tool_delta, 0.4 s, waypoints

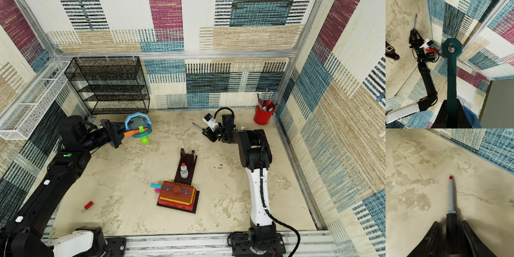R 63 868 690, -64 55 54, 65 1 76, 36. L -240 543 466, 75 16 64, -21 -87 46, 10. Camera 881, -1 77 63, 100 2 0

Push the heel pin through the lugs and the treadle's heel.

R500501501499501500464 L500500500500500500490
